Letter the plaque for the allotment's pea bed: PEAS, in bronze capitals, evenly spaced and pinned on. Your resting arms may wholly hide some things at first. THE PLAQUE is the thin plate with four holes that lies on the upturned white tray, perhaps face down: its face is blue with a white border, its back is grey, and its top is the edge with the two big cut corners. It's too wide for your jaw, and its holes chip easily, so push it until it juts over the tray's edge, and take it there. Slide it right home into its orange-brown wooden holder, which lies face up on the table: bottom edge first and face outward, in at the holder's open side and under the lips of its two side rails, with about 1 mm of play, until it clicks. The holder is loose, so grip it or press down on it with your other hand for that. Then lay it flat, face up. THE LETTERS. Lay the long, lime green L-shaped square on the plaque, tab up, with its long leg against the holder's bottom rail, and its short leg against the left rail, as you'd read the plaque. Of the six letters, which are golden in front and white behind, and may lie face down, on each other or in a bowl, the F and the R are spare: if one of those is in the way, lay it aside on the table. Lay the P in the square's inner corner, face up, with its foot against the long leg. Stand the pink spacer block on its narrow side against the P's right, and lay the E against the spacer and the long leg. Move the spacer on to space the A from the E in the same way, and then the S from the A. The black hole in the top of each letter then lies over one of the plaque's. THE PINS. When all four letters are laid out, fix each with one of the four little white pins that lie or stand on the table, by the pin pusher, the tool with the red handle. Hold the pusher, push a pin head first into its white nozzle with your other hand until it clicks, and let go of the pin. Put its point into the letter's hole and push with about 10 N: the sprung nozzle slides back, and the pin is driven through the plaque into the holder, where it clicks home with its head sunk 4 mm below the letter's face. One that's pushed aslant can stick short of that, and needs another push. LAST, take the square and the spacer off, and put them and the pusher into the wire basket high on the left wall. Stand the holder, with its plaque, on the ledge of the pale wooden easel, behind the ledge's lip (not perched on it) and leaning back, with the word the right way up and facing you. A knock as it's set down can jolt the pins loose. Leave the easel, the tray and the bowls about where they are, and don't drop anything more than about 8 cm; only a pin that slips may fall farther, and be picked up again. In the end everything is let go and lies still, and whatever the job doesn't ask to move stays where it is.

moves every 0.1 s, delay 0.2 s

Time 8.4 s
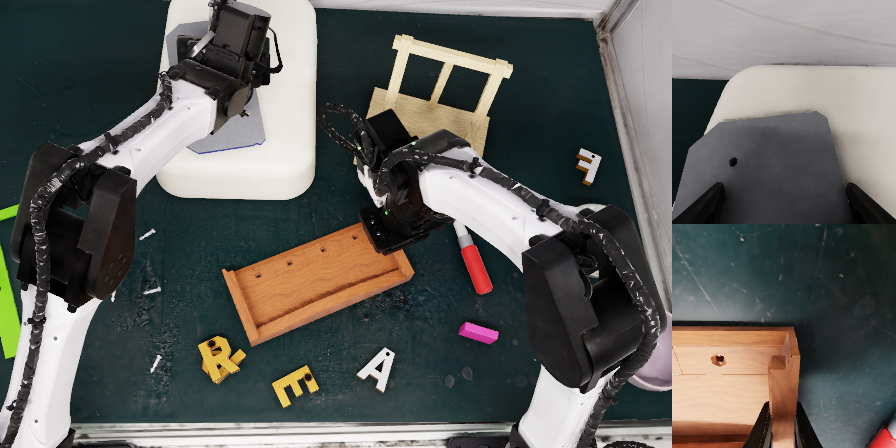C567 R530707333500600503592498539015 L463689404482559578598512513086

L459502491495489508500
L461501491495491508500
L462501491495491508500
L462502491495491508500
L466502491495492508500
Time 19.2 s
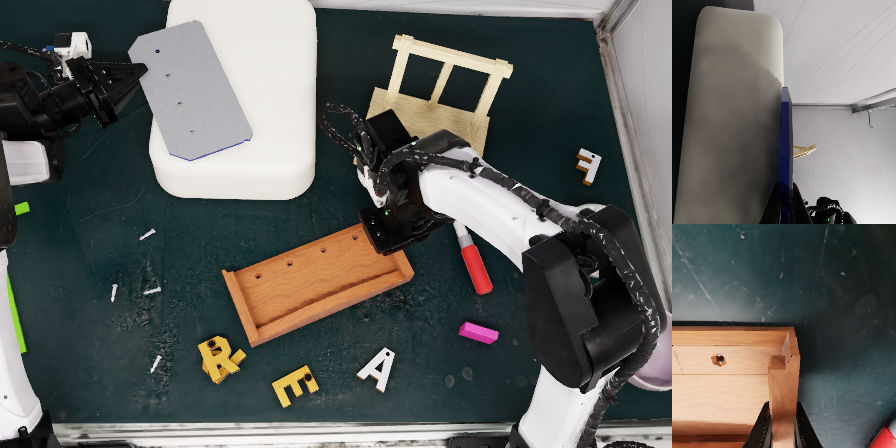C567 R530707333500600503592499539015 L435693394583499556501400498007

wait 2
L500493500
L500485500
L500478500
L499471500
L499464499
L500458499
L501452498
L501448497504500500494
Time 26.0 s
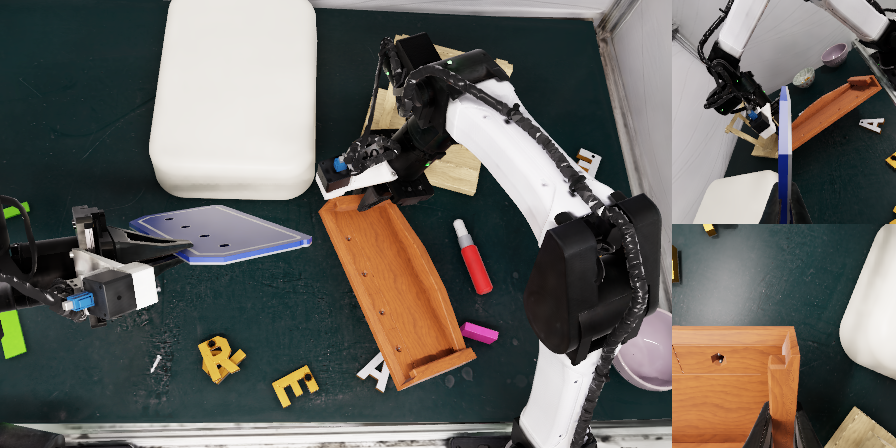C567 R517682336454587482463500593015 L471637301592528528505561421007

L518515483522507512494
L519513486524507511494
L520512488526506510494
L521511490527506509494
L522510492528506509494
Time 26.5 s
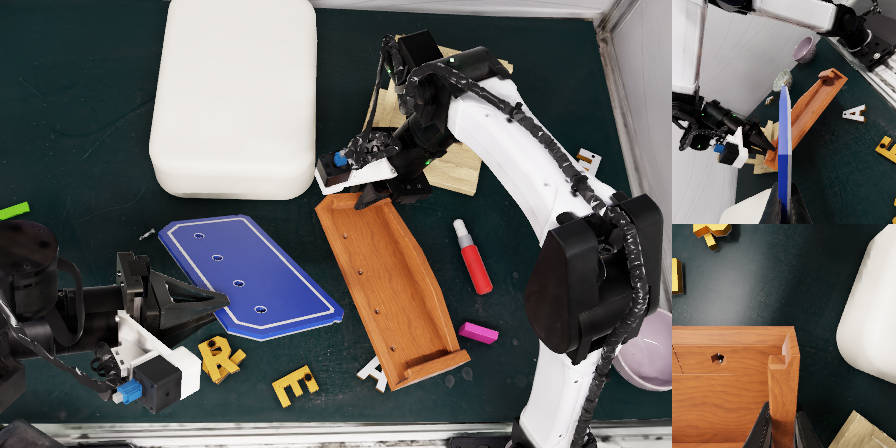C567 R516681335452585481465501594015 L481643289591536520484576437007

L524511495528506508494
L524511498528506506494
L518506504523503504494
L516505508519501502494
L516503509516500501494
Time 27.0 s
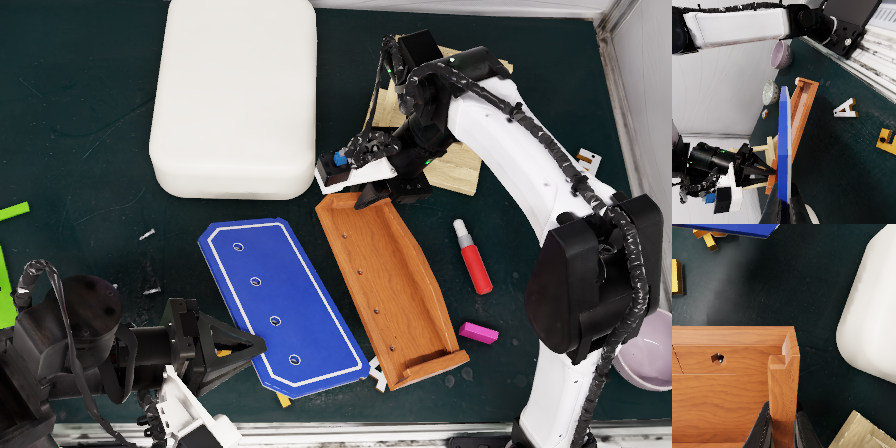C567 R516681335452585481465501594015 L490651280589542516466586462007

L516502508515501499494
L516500506514502499494
L514498507512501498494
L513495506511501498494
L512495505511501498494
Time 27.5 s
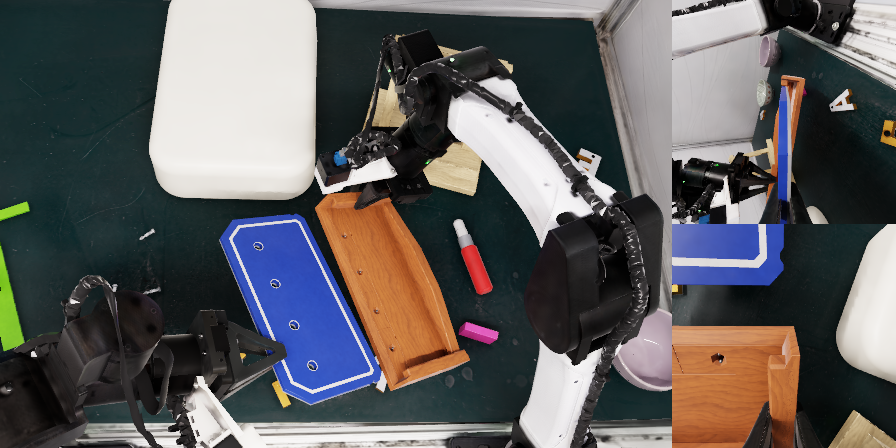C567 R516681335452585481465501594015 L495657280587546519460587472007

L511496505510501498494
L511497505510501498494
L509496505509501498494
L508494505508501498494
L506492505507501497494
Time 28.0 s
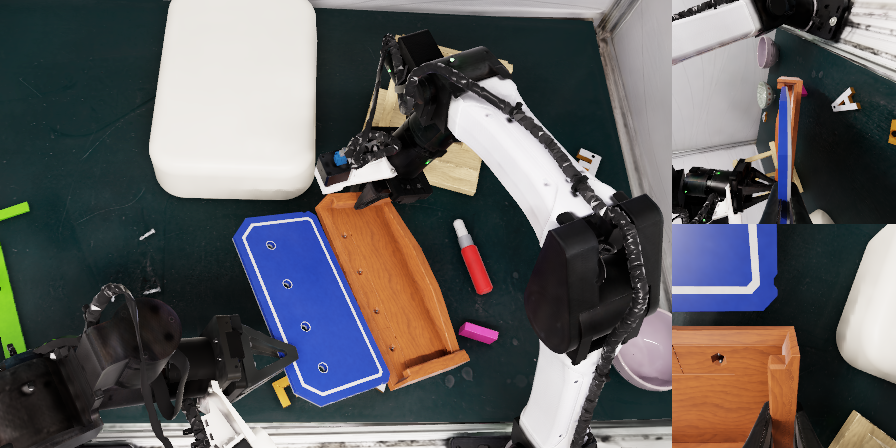C567 R516681335452585481465501594015 L497659280587545519459588478007

L505492505506500497494
L505492504506500498494
L504492504505500498494
L504493503505500498494
L503493503503500498494
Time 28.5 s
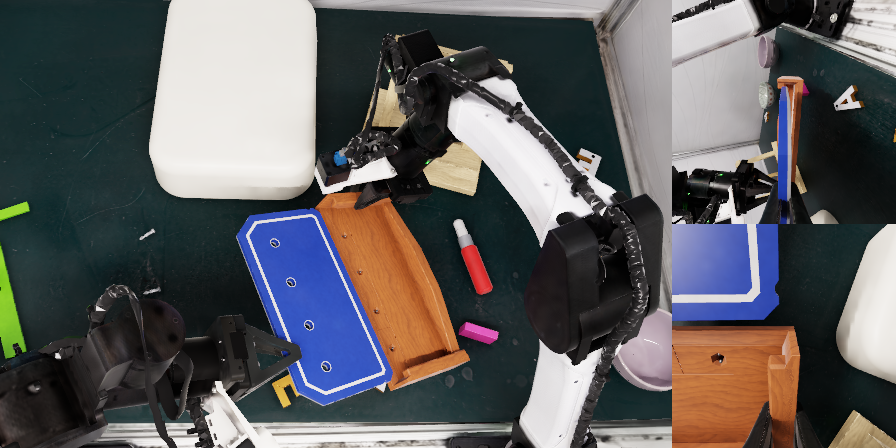C567 R516681335452585481465501594015 L498660281587545520459589481007

L502494502
L501496501
L501497501
L501497500
L500497500
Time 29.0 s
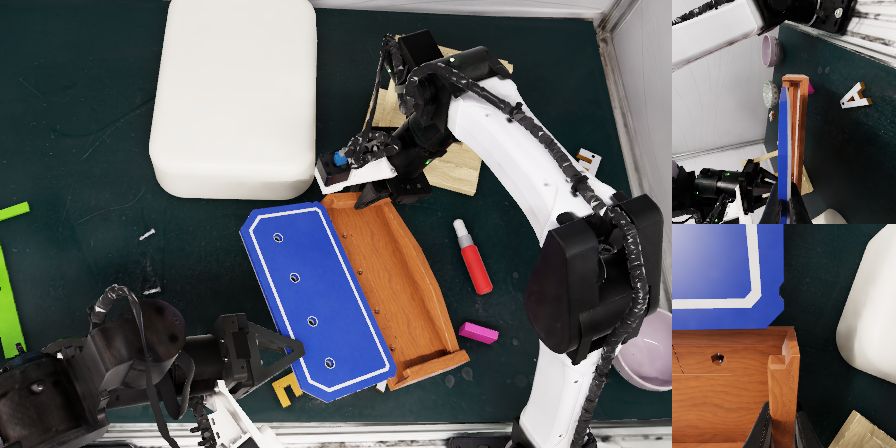C567 R516681335452585481465501594015 L499659281588543521460590484007

L500497500
L500497500
L500497500
L500497500
L500498500
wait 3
L502502500500501501494
L504505501499501502494
L506507501499501503494
L506509501498501504494
L506509501499501504494
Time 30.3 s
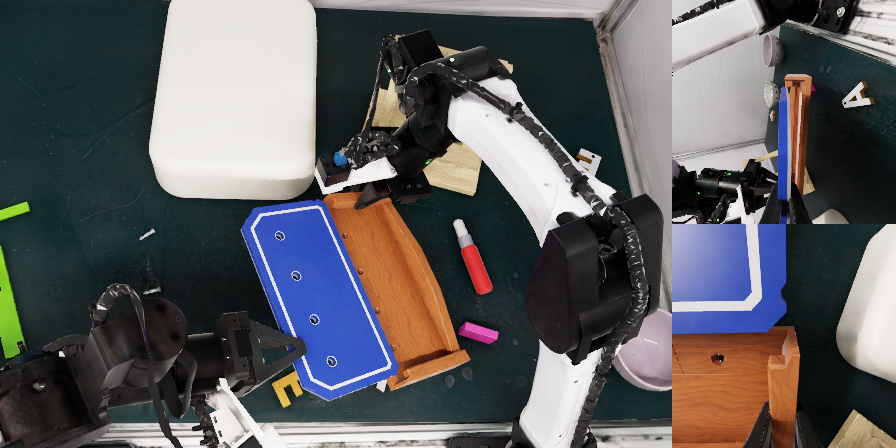C567 R516681336452586481465501594015 L500658282587543521459590484007

L505508500499501503494
L503506499
L501505499
L501503499
L501503499
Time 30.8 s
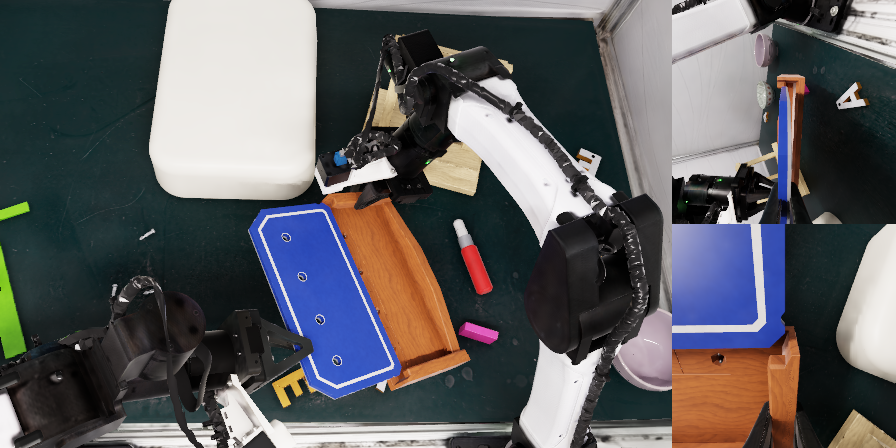C567 R516681336452586481465501594015 L501661283586547520456588482007

L501503499
L501503499
L501503499
hold
hold
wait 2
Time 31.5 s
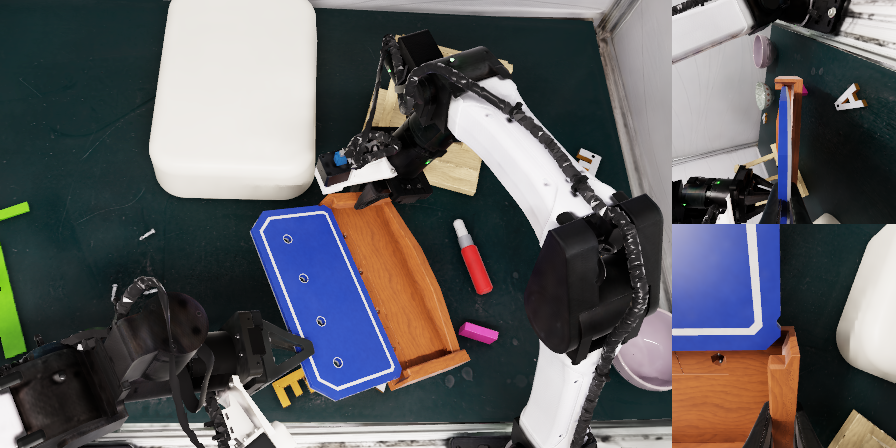C567 R516681336452586481465501594015 L502661282586547520456588482007

L499503500500500501494
L498506500
L497508500500500502494
L496511500
L497511500
L497511500
L499511501498500503494
L502512502498500504494
L503511502498500504494
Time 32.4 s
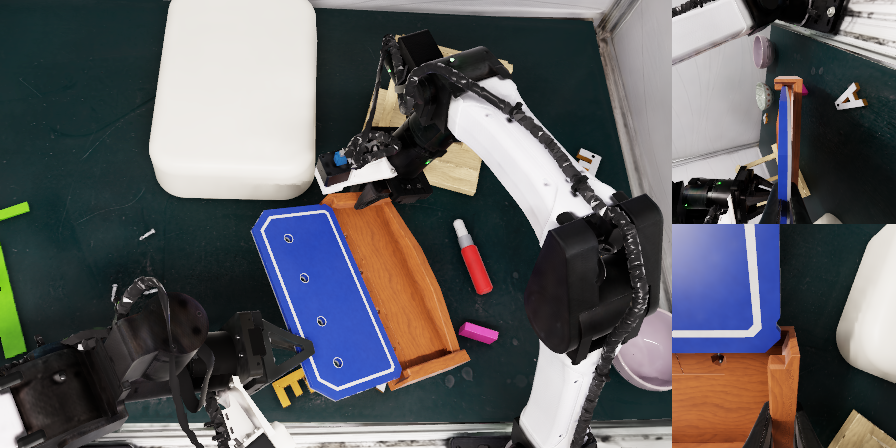C567 R516681336452586481465501594015 L502661282586547520455588484007

L505506502499501503494
L505504503499501503494
L505503502499501503494
L503503501
L500502500
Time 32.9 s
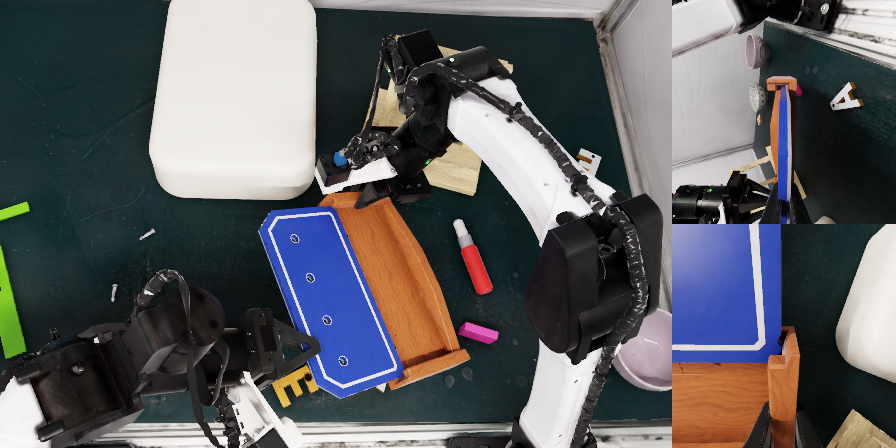C567 R516681336452586482465500594015 L504664283584551519452586483007

L499502499
L499501499
L499501499
L499502499
L499502499
L499502499
L499502499
L499502499
L499502499
L499502499
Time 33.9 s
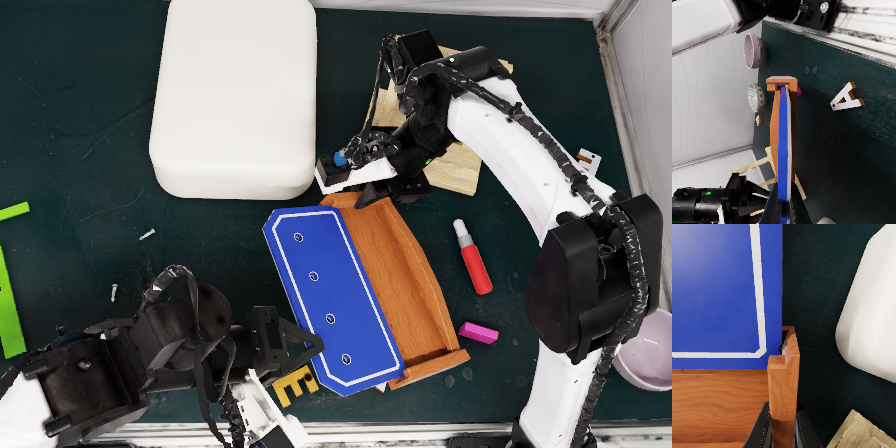C567 R516681336452586482465500594015 L505664284584552518451585483007

L499502498
L505505500
L511509503499500500494
L516512506
L519513507500499498494
L519513507
L518512507
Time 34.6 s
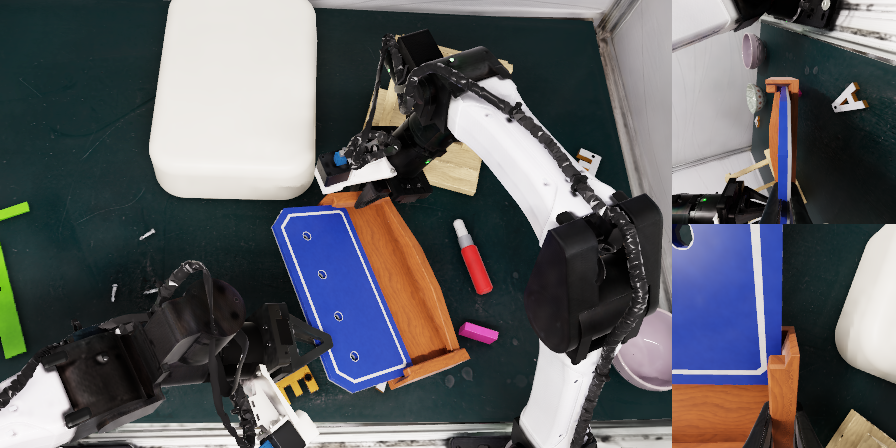C567 R516681336452586482465500594015 L508666285584552518451585483007

L518512508
L519512508500498498494
L519512508500498498494
L519511508500498497494
L517510508500498498494
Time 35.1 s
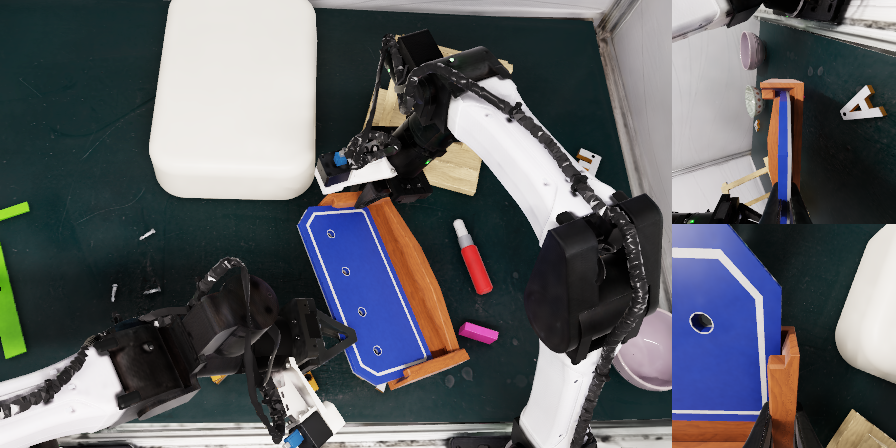C567 R516681336452586482464500593015 L515671288584551517452586483007

L516509507
L511506505
L510506505
R497499498 L510507504
R497499499 L510507504
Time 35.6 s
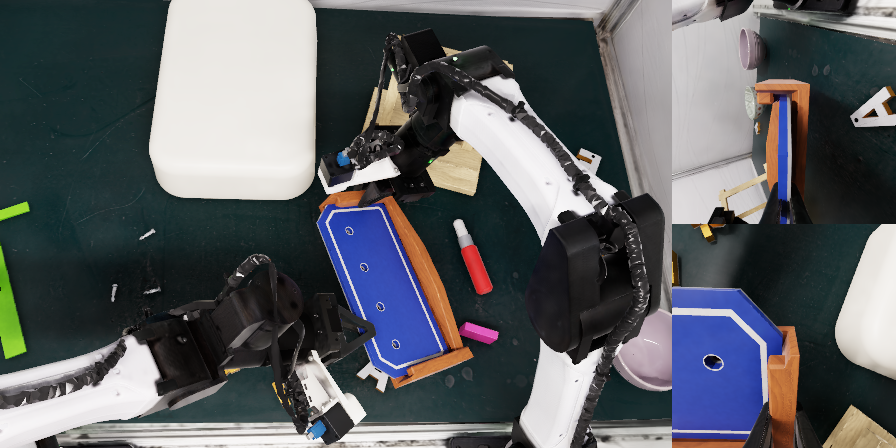C567 R517682336453586482465500594015 L521675291585550517452586484007

R496499498 L508506503
R494498497 L508506503
R493498496 L509507503
R493498496 L510508503
R492497495 L511508503
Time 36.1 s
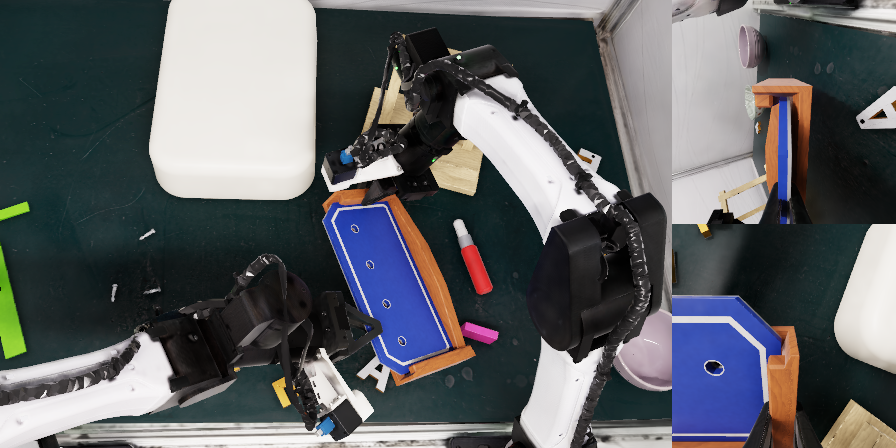C567 R518682337453587483465499594015 L523676292585550518453587484007

R490497493497501502490 L508507502
R489496492497501502490 L506506501
R489496492496501503490 L505505500
R489496492496501503490 L505505500
R488496492496501503490 L505505500
